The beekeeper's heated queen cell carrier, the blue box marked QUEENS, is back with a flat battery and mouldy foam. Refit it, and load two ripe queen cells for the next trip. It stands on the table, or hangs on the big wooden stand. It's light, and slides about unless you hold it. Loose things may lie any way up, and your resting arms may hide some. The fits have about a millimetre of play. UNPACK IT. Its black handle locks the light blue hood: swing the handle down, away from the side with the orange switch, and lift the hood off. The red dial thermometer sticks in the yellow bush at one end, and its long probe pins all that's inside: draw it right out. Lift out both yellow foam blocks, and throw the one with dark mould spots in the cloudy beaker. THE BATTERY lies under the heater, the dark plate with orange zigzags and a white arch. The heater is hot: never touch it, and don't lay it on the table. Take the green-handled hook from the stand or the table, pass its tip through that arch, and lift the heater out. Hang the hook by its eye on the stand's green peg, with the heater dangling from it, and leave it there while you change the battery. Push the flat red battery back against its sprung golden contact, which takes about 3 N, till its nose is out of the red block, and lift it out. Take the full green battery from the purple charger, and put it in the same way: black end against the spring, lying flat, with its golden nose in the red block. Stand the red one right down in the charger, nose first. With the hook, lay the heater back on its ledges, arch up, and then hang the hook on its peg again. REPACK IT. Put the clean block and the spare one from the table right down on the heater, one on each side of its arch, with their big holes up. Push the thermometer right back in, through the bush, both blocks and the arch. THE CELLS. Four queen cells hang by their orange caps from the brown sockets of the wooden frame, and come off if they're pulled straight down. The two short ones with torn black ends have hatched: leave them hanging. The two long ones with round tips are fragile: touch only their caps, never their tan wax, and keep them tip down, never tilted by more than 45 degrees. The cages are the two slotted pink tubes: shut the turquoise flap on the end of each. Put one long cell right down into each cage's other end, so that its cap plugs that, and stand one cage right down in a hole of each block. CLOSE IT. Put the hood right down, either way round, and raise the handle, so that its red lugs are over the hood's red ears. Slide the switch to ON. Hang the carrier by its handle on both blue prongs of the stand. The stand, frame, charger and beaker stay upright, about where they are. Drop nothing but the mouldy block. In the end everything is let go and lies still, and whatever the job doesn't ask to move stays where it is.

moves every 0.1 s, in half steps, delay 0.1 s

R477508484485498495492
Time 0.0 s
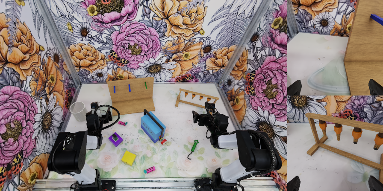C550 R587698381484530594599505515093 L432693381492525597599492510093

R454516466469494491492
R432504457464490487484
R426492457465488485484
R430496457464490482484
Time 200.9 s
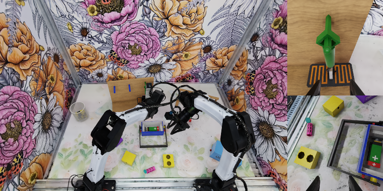C550 R534691341440572465468518593039 L504688404489547587599499513040

L496498504
hold
hold
hold
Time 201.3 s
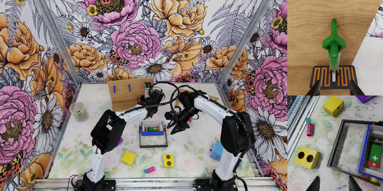C550 R534691341440572465468518593039 L503688404487547588599499515040

R516502512500506500500 L498508517497502501500
R531502524500514500500 L497518534495502502500
R552502539500522500500 L495520547494502504500
R566500548500528500500 L494522548492504503500
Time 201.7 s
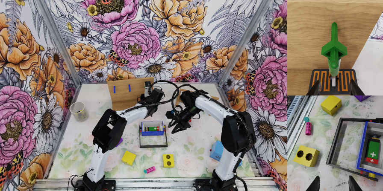C550 R536691343438572468472518594039 L502688408486546588599499516040

R562498546500526500500 L496518536492506503500
R554500540500522500500 L501516525493506501500
R531500524500512500500 L504512511495506502500
R513500513 L508512502495506502500
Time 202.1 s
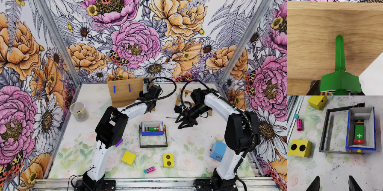C550 R546691350434572477486518597039 L500690415485546587598499518040

R504500506 L509510495495506502500
R500500504 L509508495495506502500
R500500504 L509508495495506502492
R500500504 L509508495495506502492
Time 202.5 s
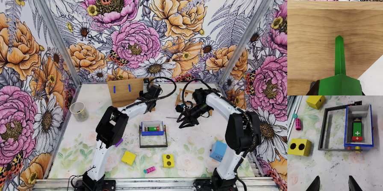C550 R547691351434572478487519597039 L500690416485546587598499518039

R500500504 L509508495496506500484
R500500504 L506508496496504500484
L504506497497504501484
L504504497497502501487
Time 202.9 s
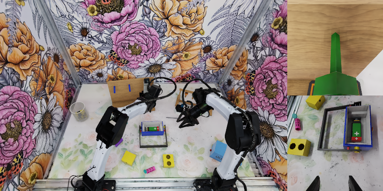C550 R547690351434572478487518598039 L501691415486548587599500516018

L501500498500500500489
L501502498500500500490
L501502498500500500494
L501500498500500500494
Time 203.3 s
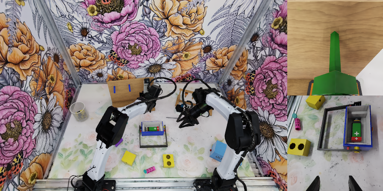C550 R547691351434572478487518597039 L501691415487548587599500515015

L500494500500500500494
L500488500
L500488500
L500488500
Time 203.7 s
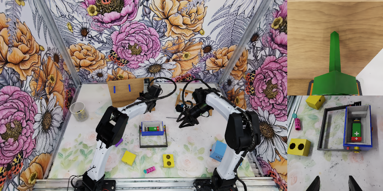C550 R547691351434572478487518597039 L501691415486548586599500515015

L500488500
L500488500
L505488485
L511486470
L508486457
L505486445
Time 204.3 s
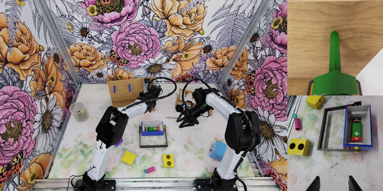C550 R547691351434572478487518597039 L501691414486549586599501515016

L508482430
L509476422
L509478404
L511470401501498498490
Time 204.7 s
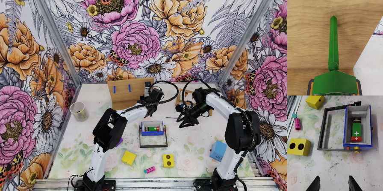C550 R547691351434572478487518597039 L503691405487550586599502513016

L497458429506494496490
L490444435510492494490
L490442430512492493490
L484450437512492495490
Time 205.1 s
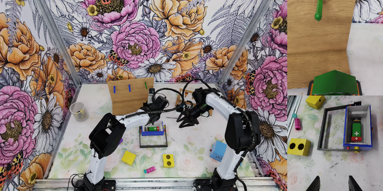C550 R547691351434572478487518597039 L507691392490552585600503509016

L490452430511494496490
L494452426509494495490
L489456437508492497490
L488454429509492495490
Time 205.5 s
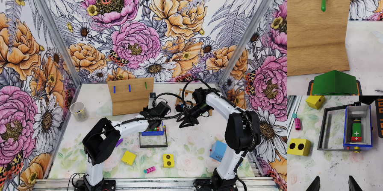C550 R547691351434572478487518597039 L509687381492552585600504507016

L485456426511492496490
L479464434508492497490
L488458438511494496490
L490456448512492493490
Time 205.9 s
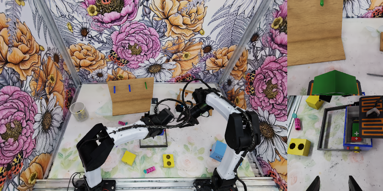C550 R547691351434572478487518597039 L511684370495551586600503504016

L490458453512492493490
L490460457511494492490
L485470466510494494490
L480482472509492495490
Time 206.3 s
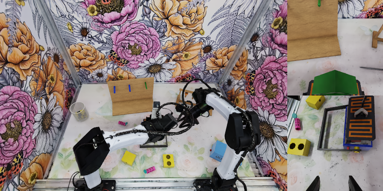C550 R547691351434572478487518597039 L513681363497550587600501502016

L479488479508492497490
L481490480507492499490
L482486482508494497490
L482486482508494497490
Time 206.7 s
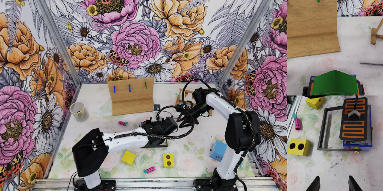C550 R547691351434572478487518597039 L514683360498550586600502501016

L482486482508494497490
L484480488509492495490
L483476494509492495490
L479476497509492495490
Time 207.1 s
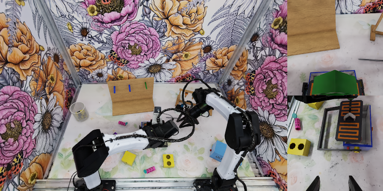C550 R547691351434572478487518597039 L514684357499551586600503500016

L479476498511492496490
L479476498511492496490
L480474499509492495490
L487474500510492494490
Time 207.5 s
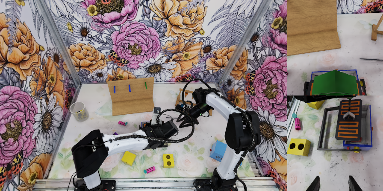C550 R547691351434572478487518597039 L513684357497550587600503501016

L493480501507494495490
L496494500
hold
hold
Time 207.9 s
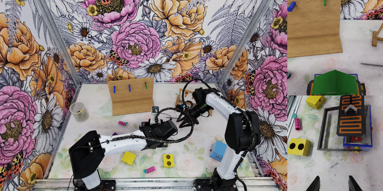C550 R547691351434572478487518597039 L511681357496547588600501504016

hold
hold
hold
hold
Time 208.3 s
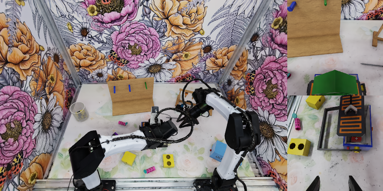C550 R547691351434572478487518597039 L511681357496546588600500504016

hold
L505506512
L508512524499502497490
L507518530
L509526531
L506532525496504504490
L506536519495504506490
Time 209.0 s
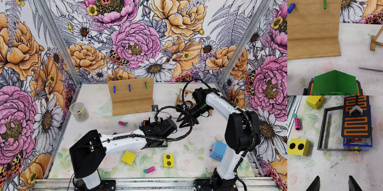C550 R547691351434572478487518597039 L512680360497545589600497505016

L507536512495504506490
L505534512496504504490
L503536508493504505490
L501536507493504505490
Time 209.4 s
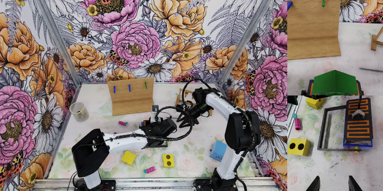C550 R547691351434572478487518597039 L512683361497545589600497505016

L501538507492504507490
L502536505495504506490
L502532505495504506490
L502524505495502506490
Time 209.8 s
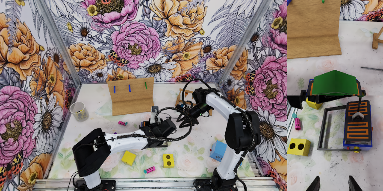C550 R547691351434572478487518597039 L512685361497545589600498505016

L504520506495502506490
L504520506495502506490
L504518506496502504490
L504514506496502504490
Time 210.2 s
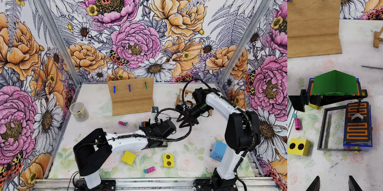C550 R547691351434572478487518597039 L512687361496546589600499505016

L502504505
L503500504
L504496502
L504496502
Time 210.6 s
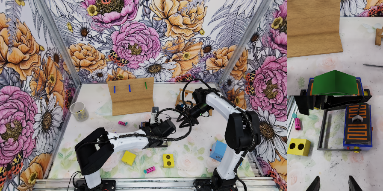C550 R547691351434572478487518597039 L512688362496547588600501504016

hold
hold
hold
hold
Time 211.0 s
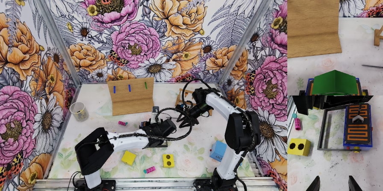C550 R547691351434572478487518597039 L513688362497547588600501504016

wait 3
L498504499
L497508501
L497508501
L498508499
L498506499
L498506499
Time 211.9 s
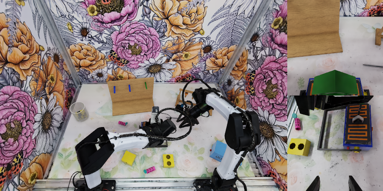C550 R547691351434572478487518597039 L512688362496547588600501504016

L498506499
L498506499
L498510499499500497490
L498514499499500497490
L500518500
L500520500
